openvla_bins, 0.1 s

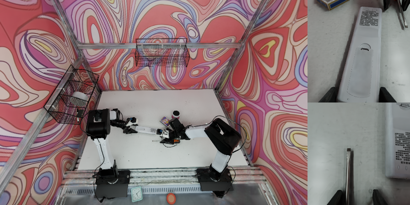R 57 266 916, -68 43 59, 5 -78 63, 36. L -135 200 968, 82 36 45, 1 77 -64, 52. Camera 891, -1 -64 -77

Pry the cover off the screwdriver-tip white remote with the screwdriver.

129 129 127 127 128 128 0 128 128 128 128 128 128 34
